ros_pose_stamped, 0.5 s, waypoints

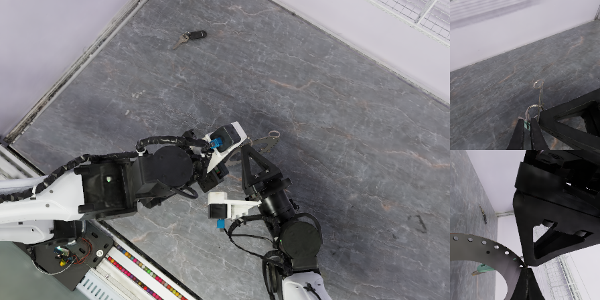R 328 70 169, 47 88 10, 6 -14 99, 2. L 324 99 182, 87 -29 -41, -37 -92 -14, 6. Camera 169 7 769, 22 16 -96, 58 -81 0
right_pose: {position: {x: 0.3282, y: 0.0699, z: 0.1689}, orientation: {x: 0.204, y: 0.640, z: 0.728, w: 0.138}}
right_gripper: {position: 0.0017}
left_pose: {position: {x: 0.3236, y: 0.0995, z: 0.1822}, orientation: {x: 0.815, y: -0.198, z: 0.543, w: 0.045}}
left_gripper: {position: 0.0058}

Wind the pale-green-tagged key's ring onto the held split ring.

right_pose: {position: {x: 0.3279, y: 0.0700, z: 0.1691}, orientation: {x: 0.204, y: 0.640, z: 0.728, w: 0.137}}
right_gripper: {position: 0.0000}
left_pose: {position: {x: 0.3218, y: 0.1002, z: 0.1823}, orientation: {x: 0.815, y: -0.197, z: 0.543, w: 0.044}}
left_gripper: {position: 0.0056}
